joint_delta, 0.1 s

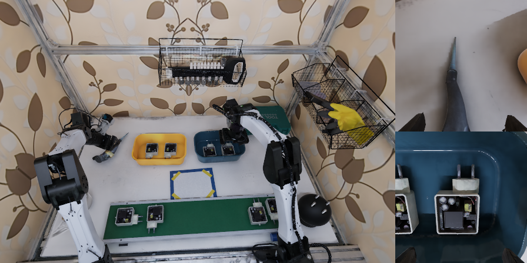R joints 15 131 119 -70 3 15, 467 -195 97, 15 -1 -99, -2 -100 0, 79. L joints 15 127 102 -36 25 36, 535 372 89, 53 -30 -80, -48 -88 2, 75. Camera -107 30 867, 65 -7 -76, -9 -100 2

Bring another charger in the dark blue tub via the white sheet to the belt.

R501505491527500501501 L500500500500500500501
